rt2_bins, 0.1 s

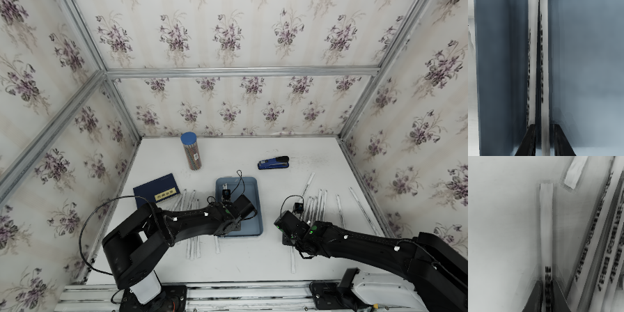R 198 -177 14, 42 -7 -90, -16 -99 0, 7. L 251 77 22, 41 2 -91, 2 -100 -2, 17. Camera -60 51 789, 65 -1 -76, -2 -100 0

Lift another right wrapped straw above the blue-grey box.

0 127 128 130 127 132 130 242 127 128 130 128 129 127 207
